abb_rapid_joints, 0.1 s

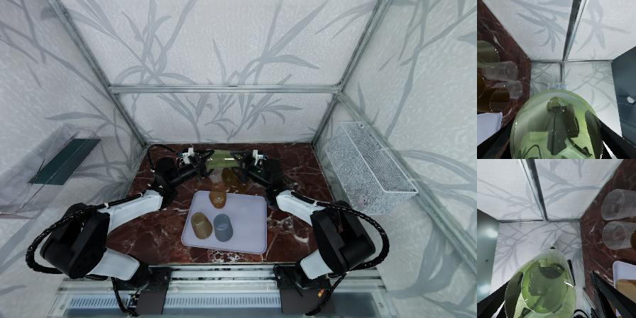R joints 25 91 46 44 -29 90, 385 -40 257, 58 81 -2, -3 -1 -100, 94. L joints -23 90 46 45 30 -90, 389 47 270, 59 -80 0, 0 0 100, 82. Camera -48 -59 799, 64 0 -77, 0 -100 0
T_ROB_R: MoveAbsJ [24.7,91.5,45.8,44.3,-29.5,89.8], vmax, fine, tool0;
T_ROB_R: g_MoveTo 94.1;
T_ROB_L: MoveAbsJ [-22.6,90.2,46.2,45.2,30.2,-90.1], vmax, fine, tool0;
T_ROB_L: g_MoveTo 81.6;

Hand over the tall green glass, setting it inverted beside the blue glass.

T_ROB_R: MoveAbsJ [24.7,91.4,47.7,43.9,-29.5,89.7], vmax, fine, tool0;
T_ROB_R: g_MoveTo 95.0;
T_ROB_L: g_MoveTo 68.6;
